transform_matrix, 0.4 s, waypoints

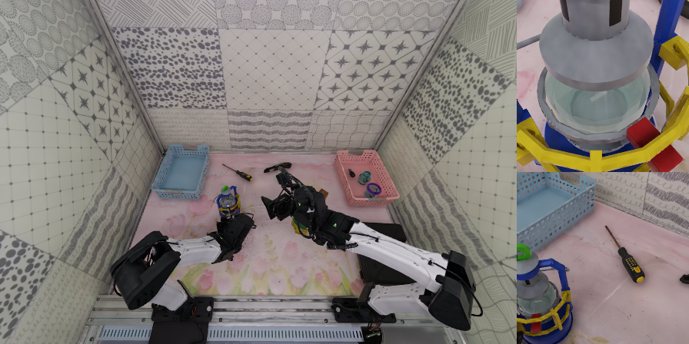R 298 2 271, 75 54 -38, 59 -81 0, 85. L 313 169 82, 85 17 -49, 19 -98 -2, 23. Camera -112 59 886, 63 0 -77, 1 -100 1
right matrix: 0.304 0.585 0.752 0.298 0.224 -0.811 0.540 0.002 0.926 0.004 -0.378 0.271; gripper: 0.085
left matrix: 0.487 0.191 0.852 0.313 0.078 -0.981 0.175 0.169 0.870 -0.019 -0.493 0.082; gripper: 0.023

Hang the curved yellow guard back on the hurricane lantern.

right matrix: 0.305 0.586 0.751 0.298 0.226 -0.810 0.541 0.002 0.925 0.005 -0.380 0.270
left matrix: 0.491 0.213 0.845 0.269 0.058 -0.975 0.212 0.169 0.869 -0.055 -0.492 0.104; gripper: 0.058
